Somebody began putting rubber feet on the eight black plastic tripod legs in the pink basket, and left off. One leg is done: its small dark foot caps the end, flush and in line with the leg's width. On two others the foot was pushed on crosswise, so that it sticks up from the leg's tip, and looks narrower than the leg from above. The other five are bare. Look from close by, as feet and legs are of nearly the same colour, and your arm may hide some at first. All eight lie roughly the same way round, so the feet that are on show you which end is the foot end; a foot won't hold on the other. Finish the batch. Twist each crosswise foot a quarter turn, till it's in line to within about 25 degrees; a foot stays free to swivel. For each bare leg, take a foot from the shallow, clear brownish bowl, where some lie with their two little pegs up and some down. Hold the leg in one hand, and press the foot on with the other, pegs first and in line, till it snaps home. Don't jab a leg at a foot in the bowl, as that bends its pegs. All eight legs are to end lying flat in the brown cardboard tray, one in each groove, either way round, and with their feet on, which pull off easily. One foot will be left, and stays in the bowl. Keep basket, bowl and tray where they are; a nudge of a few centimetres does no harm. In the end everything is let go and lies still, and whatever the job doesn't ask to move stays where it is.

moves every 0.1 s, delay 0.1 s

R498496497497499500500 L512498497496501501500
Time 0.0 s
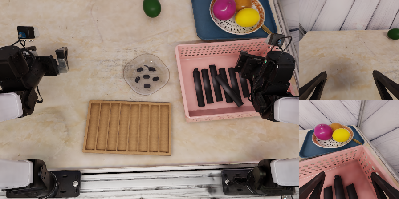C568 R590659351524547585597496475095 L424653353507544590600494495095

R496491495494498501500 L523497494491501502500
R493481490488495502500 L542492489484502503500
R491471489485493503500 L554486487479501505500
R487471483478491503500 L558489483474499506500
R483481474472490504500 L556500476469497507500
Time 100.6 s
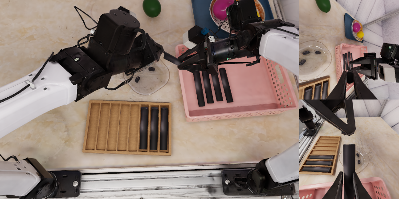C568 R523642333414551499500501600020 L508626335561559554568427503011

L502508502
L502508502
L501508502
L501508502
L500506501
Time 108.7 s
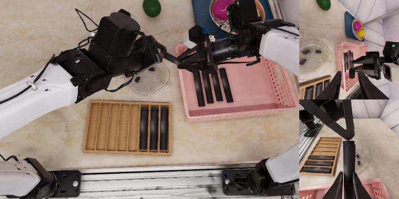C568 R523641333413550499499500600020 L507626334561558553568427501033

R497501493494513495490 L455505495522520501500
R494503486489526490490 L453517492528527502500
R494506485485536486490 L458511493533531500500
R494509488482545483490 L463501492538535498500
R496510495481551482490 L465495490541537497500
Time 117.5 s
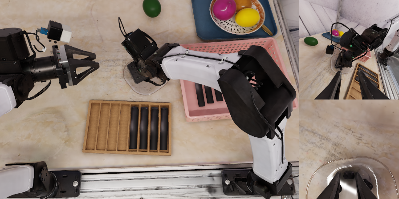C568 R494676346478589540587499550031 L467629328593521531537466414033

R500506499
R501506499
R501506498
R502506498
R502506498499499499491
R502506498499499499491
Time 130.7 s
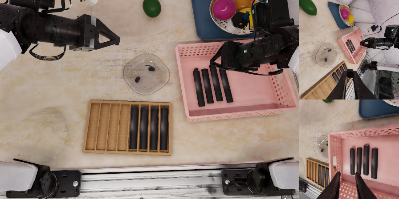C568 R553644334469590530595530509031 L482616336580557518560427467011

R549544490498499471500 L499502491461492511491
R531557491497499483500 L497507486471495509491
R518561496498500490500 L498508486480497506491
R508550503500500496500 L499508488487499504491
R504540505 L500506491492499503491
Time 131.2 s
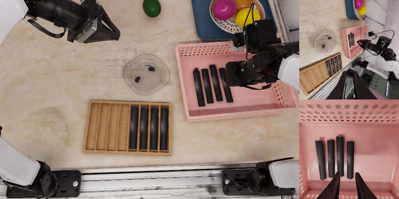C568 R567663330496596527599501511031 L482614336574567503567426498011

R503524507504501500500 L502505495494500502491
R503518505503501500500 L502504497495500501491
R503511502 L502503498496500501491
R502508500 L501502499
R502506497
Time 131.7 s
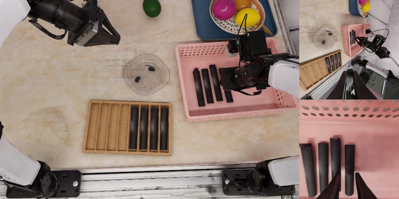C568 R567671332497595531599500512031 L482615334573568500568427503011

R503506494
R503507493497501500500
R503507492497501500500
R502506493497501500500
R501504495
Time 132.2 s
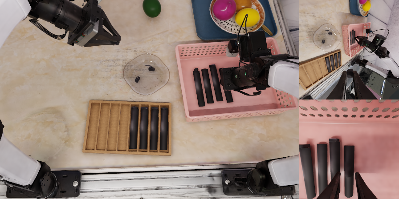C568 R568672332497595531599500511031 L482615334573568499568427503011

R501502497
R501501498
R500501498
R500501498
R499501498
R499501498
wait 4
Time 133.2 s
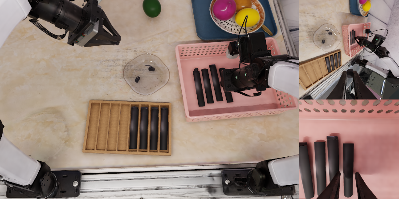C568 R568673331497596530599500511031 L482615334573568499568427503011

hold
R500502500
R501505499
R501507500
R500507502
R500506506
R500505507503500500500
R500502507503500500500
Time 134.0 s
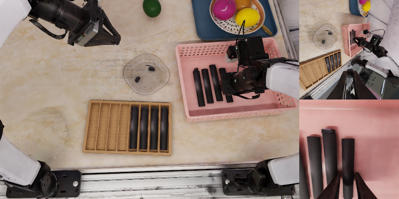C568 R569676330497596527599499511031 L482615334573568499568427503011

R500502505
R500502503
R500502502
R500502502
R501502501
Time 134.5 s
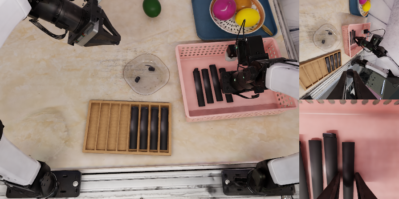C568 R568676331497596529599500511031 L482615334573568499568427503011

R501502500
R501502499
R501502498
R501502498
R501502498
R501502498499500500493
R501502498499500500493
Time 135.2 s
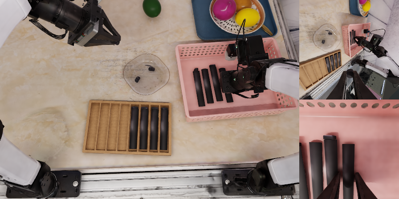C568 R568676332497595530599500511031 L482615334573568499568427503011

R501503497499500500472
R501502496498500500476
R501502496498500500481
R501502496498500500481
R501502496498500500481
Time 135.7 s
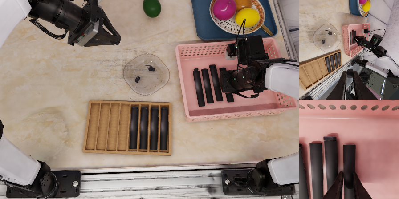C568 R568676332497595531599500511020 L482615334573568499568427503011

R501490496501500500490 L502501500
R501477496503500500490 L504502500
R496455498508500500490 L507502500
R491434503514500501490 L510503499
R481431509519489506490 L512505498
R472438513520477510490 L514506499
R462453513519466513490 L515509498
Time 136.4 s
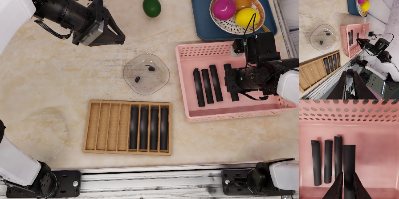C568 R567663329494592538599501514020 L485615334573568500568427502011

R453460512519458515490 L517510498
R448461514521454517490 L518511498
R444459516523452519490 L519510499
R441458517525451520490 L519511500
R440457517525451521490 L519512500
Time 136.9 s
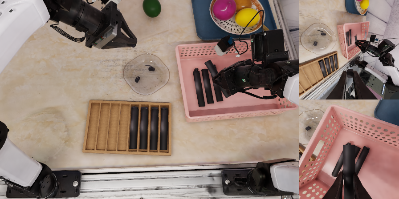C568 R553657329460584536581514557020 L493617333573568499568427502011

R440456516526451521490 L519513501
R440454514527451522490 L519513501
R441455511526451522490 L518514501
R441456506525451522490 L517515501
R451461501521459519490 L515515501
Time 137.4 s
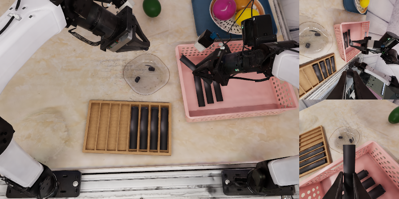C568 R535651333427567517535514592020 L501620333573568499568427502011

R461465496517467517490 L514514502
R474470493512479513490 L512513502
R482474494509486510490 L510512501
R487477496507492507490 L508511501
R489478499506494506490 L507510500
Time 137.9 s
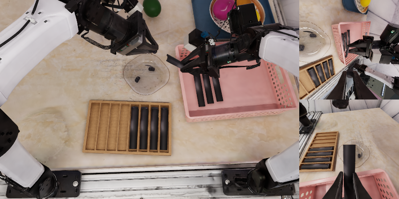C568 R526647334417556502506506600020 L505624334573568499568427502011

R489478500506495506490 L504508501
R490478501505496506490 L502507500
R491482501504497505490 L500506500
R495487501503498503490 L500506499
R498491500502499502490 L500506499
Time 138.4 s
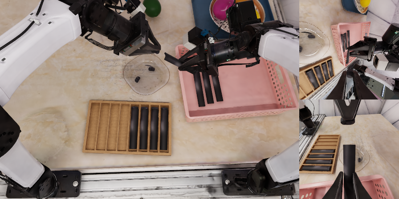C568 R524644333415552499501503600020 L507625334573568500568427503011

R499494500 L500506499
R500496500 L500505499
R501497500 L500503499
R501498500
hold
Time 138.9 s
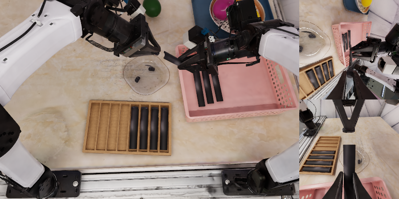C568 R523642333414551499500501600020 L507626334573568499568427503011

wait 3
L502501500
L505502500
L505503500
L505504500
L503503501
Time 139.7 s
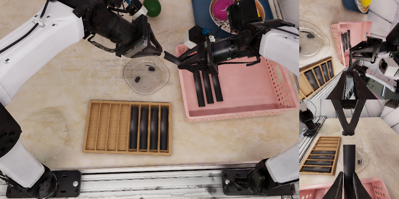C568 R523642333414551500500501600020 L508627333573568499568427503011

L502503501
L501502501
hold
hold
hold
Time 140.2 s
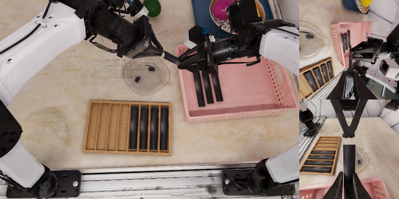C568 R523642333414551500500501600020 L509627334573568500568427503011

hold
L501501501
L501501501
L502501500
L502500500
L503500500
L503501500
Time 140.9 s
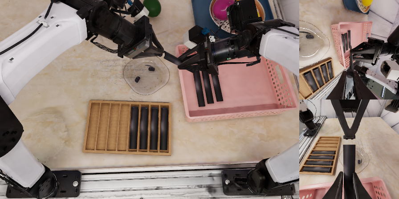C568 R523642333414551499500501600020 L509628334573568499568427503011

L502502500
L501502501
L500502501
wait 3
R493489499503497505490 L505508497499501501490
R488480498505495508490 L509515494498502501490
R485473498506494512490 L511519493497502501490
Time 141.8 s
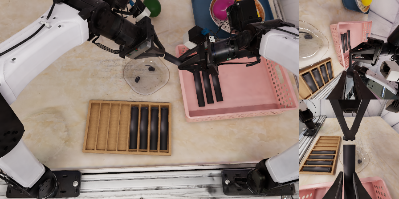C568 R523642333414551499500502600020 L510628334573568499568427503011

R484471498507494512490 L509517494497502502490
R481465497508492515490 L510518492497503502490
R479459496509491517490 L510519491497503502490
R477454496510490519490 L510519490497504502490
R476451495511489521490 L511520489496504502490
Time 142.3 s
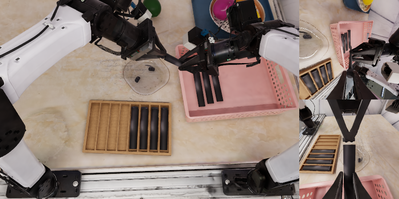C568 R524643333415553500501502600020 L511630334573568499568427503011

R474449495511488522490 L511521488496504503490
R473446494512488523490 L512522487495504503490
R472443494512487524490 L512523486495504503490
R470441493513486525490 L512525486495505503490
R470440493513486525490 L513525486495505503490
R470440493513486525490 L512524485495505503490
R470440493513486525490 L512524485495505503490
R470440493513486525490 L512524486495505503490
R470440493513486525490 L512524486495505503490
R470440493513486525490 L512524486495505503490
R470440493513486525490 L512524486495505503490
R470440493513486525490 L512524486495505503490
R470440493513486525490 L512524486495505503490
R470440493513486525490 L516531484493506501490
R470440493513486525490 L519537482492508499490
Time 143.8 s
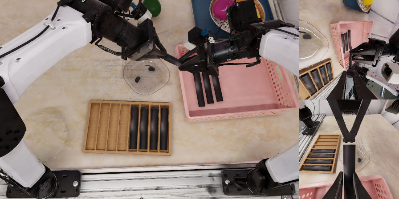C568 R524643333415553500501502600020 L511630334573568499568427504011

R470440493513486525490 L521540481491509498490
R470439494513486526490 L520540481491509498490
R467436494514485528490 L517537480491508500490
R465434493515484529490 L515534480492507501490
R463432493515484530490 L514532479492507503490
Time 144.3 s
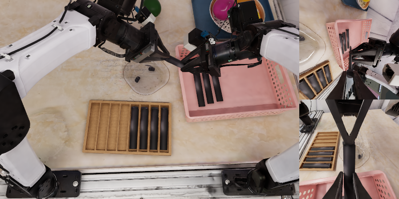C568 R526645333418557501503504600020 L514633334577564496564423503011

R463432493515484530490 L513531479492506503490
R463431494515484531490 L507520482495504507490
R462431494516483531490 L501509485498501510490
R462431494516483531490 L501509485498501510490
R463431494515484531490 L503510484497502509490
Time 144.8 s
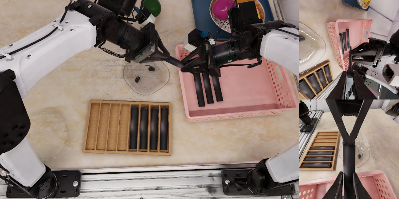C568 R526646333418557501503503600020 L514634334577564495564423503011

R464432493515484530490 L504512484497503507490
R466434493514485529490 L505514485496503506490
R466434493514485528490 L506514484496503505490
R466435493514485528490 L506514484496503505490
R466434493514485528490 L506515484496503505490
R467435492513485528490 L506515484496504505490
R473449495510488522490 L503508488498502504490
R480463498507492516490 L500501492499501503490
R486475499504495511490 L498495495501500502490
R493487500501498506490 L495490498502499502490
R492487500502497507490 L495490498
R492486499502497507490 L496490498
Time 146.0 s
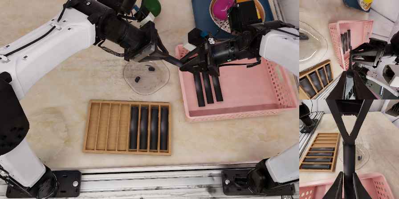C568 R525645333417555501502502600020 L513633334574567497567426503011

R492486499502497507490 L496490498502499501523
R492486499502497507490 L496490498502499501523
R492487500502497507490 L496490498501499501519
R493489501502498505490 L497489497
R495491501502499503490 L498488497
R496493502 L499487499
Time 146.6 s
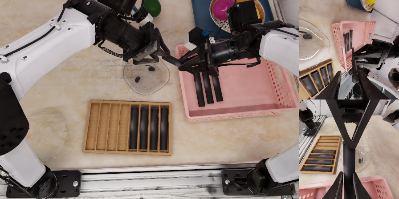C568 R524643333414552499501502600020 L512634334572569498569428505033

R498495502 L492482500
R500496503 L484478502
R500498502 L477478504505504499500
L473479507509508499500
R499501497497507497490 L474487509518518498500
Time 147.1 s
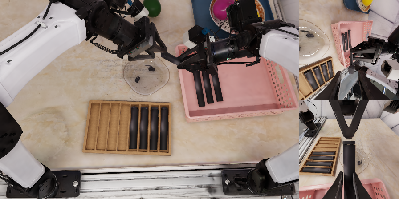C568 R523641333413550499500500600020 L508626333572569500569428502033

R497501493495513495490 L478494509526526498500
R494503486490525490490 L481499508531532498500
R493507485486536486490 L483500510535535498500
R492511488483545484490 L484501512536537497500
R494513495482551483490 L485503514537538497500
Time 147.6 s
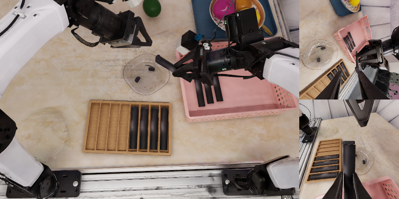C568 R518638324418556510517507598020 L499622337572570502565435460033

R496517499482555482490 L485507514536538498500
R498520499482558481490 L485511514535537498500
R490526492482560480490 L488511511528532498500
R484529486483561479490 L491510509523526498500
R476530486485561479490 L496508505514518498500
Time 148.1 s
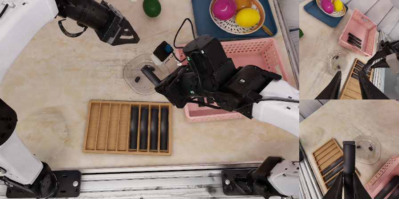C568 R507641312443576531565518574020 L492621341571570504540463416033

R476536486486562478490 L499508503507512498500
R480539486487563477490 L501508503502507497500
R481539483488562476490 L501508503499504497500
R486543480493548480490 L501509503498503497500
R490549478498534484490 L501509503497502498500
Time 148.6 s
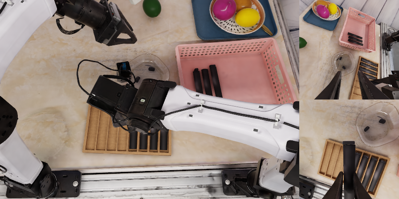C568 R484651299482593533597512520020 L491621341572570503530473408033

R504549483502521486490 L500508503497501498500
R505544493504514489490 L501505502
R507538505506509492490
R508536511507506494490
R509528512508503494490
